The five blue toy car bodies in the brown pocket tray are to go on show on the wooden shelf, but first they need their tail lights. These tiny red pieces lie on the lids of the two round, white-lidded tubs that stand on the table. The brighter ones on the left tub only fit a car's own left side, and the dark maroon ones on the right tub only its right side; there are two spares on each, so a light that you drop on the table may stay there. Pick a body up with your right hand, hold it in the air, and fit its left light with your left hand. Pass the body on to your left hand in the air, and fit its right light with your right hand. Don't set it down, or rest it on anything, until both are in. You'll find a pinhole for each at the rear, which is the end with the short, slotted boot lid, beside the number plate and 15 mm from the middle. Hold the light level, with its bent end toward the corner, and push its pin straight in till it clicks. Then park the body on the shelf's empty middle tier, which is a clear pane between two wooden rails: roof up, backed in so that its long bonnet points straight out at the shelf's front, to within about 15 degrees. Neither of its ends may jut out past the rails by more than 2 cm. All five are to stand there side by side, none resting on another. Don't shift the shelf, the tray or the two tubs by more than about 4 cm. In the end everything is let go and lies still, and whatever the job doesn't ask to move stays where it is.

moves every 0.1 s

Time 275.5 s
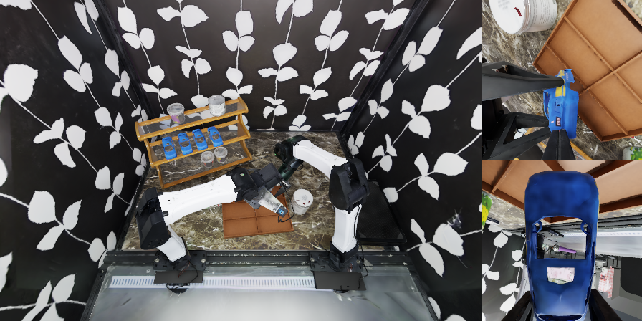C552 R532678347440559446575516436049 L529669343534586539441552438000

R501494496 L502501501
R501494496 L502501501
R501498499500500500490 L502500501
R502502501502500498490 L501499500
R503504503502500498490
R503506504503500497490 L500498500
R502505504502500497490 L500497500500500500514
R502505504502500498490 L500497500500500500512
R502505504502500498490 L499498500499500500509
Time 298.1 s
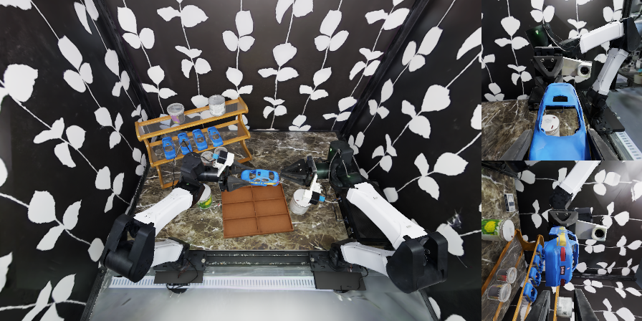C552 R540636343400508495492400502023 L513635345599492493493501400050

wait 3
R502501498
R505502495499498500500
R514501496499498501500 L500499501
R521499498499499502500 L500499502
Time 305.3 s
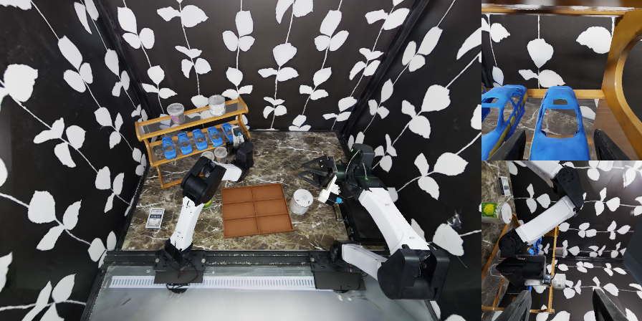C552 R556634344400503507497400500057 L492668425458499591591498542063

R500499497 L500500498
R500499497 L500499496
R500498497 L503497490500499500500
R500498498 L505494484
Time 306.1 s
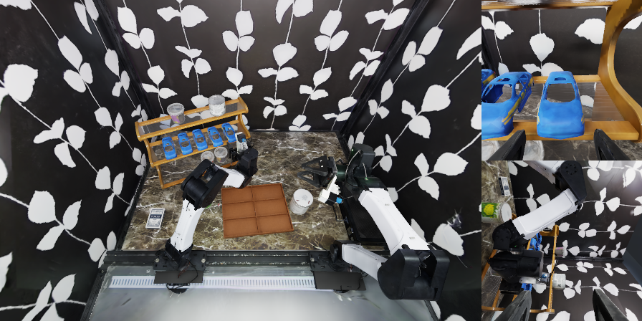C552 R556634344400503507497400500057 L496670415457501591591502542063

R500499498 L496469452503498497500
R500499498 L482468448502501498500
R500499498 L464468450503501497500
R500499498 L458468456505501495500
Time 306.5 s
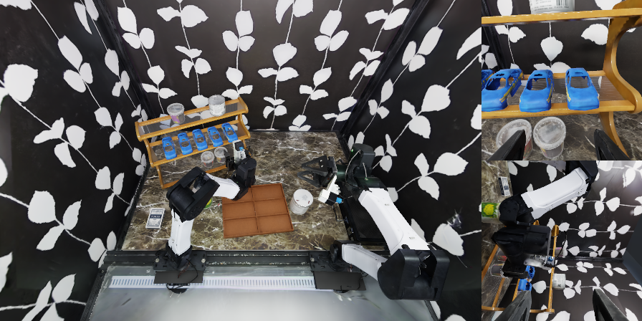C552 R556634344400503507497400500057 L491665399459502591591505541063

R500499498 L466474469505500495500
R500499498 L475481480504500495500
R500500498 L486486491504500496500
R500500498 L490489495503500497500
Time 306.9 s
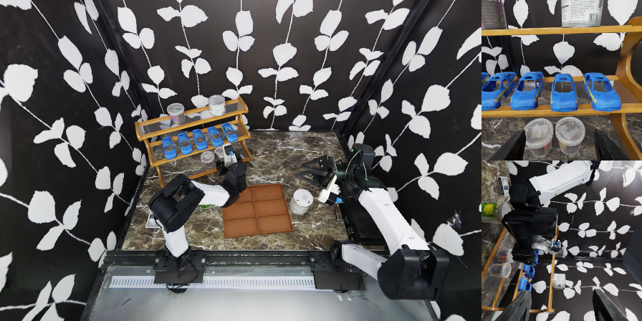C552 R556634344400503507497400500057 L483662392459501591591502541063

R500499498 L494490498503500497500
R500499498 L496489499503500497500
R500499498 L497488499503501497500
R500499498 L497488499503501497500
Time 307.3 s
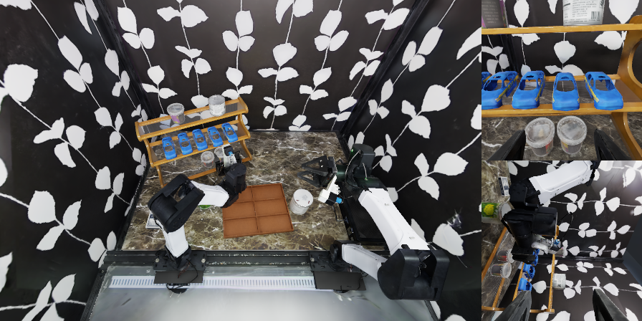C552 R556634344400503507497400500057 L483662392458501591591503542063

R500499497 L497488499503501497500
R500499497 L497488499503500497500
R500499498 L498490499503500497500
R500499498 L499494500
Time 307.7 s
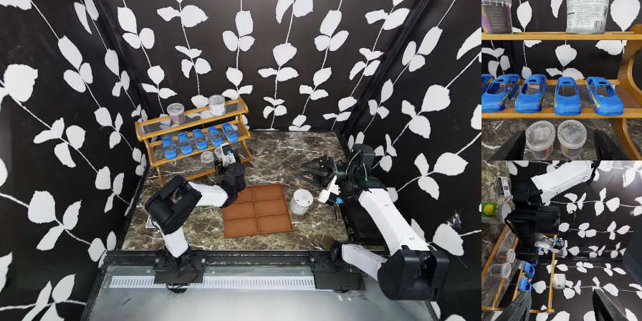C552 R556634344400503507497400500057 L482659391458500591591500542063

L500498500
hold
hold
hold
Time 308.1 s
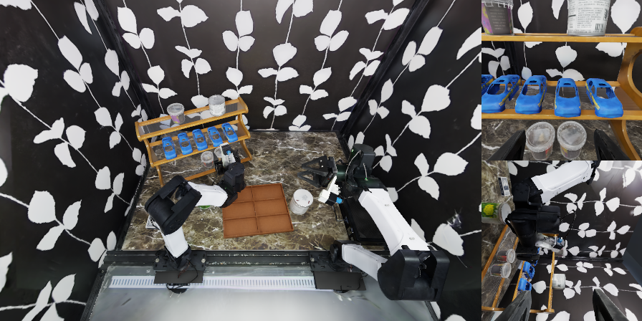C552 R556634344400503507497400500057 L481659391458500591591499542063

hold
hold
hold
hold
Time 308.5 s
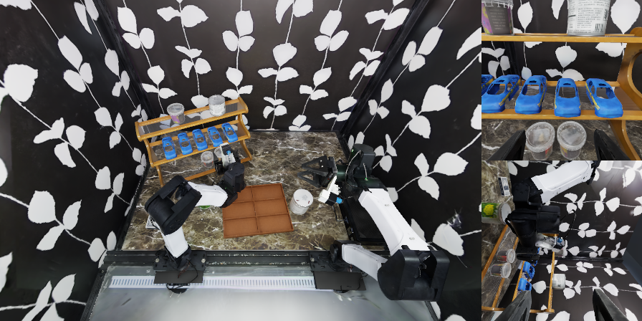C552 R556634344400503507497400500057 L482659391458500591591499542063

hold
hold
hold
hold
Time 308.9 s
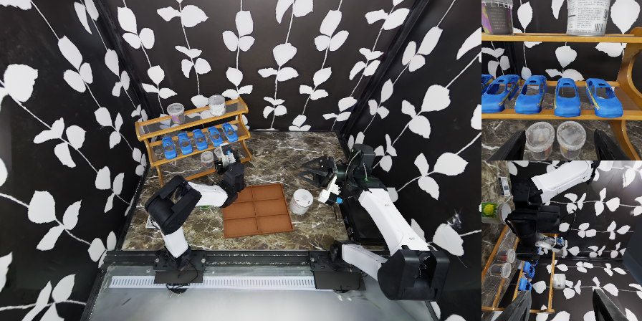C552 R556634344400503507497400500057 L482659391458500591591499542063

hold
hold
hold
hold
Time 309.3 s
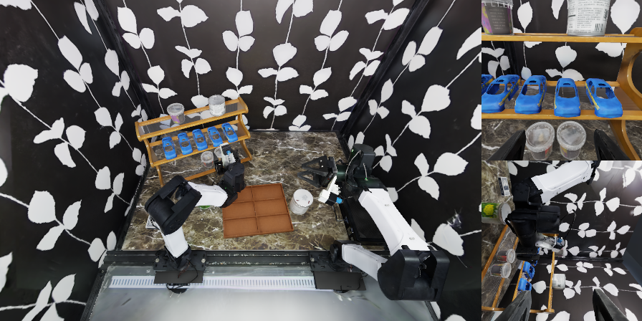C552 R556634344400503507497400500057 L482659391458500591591499542063

done
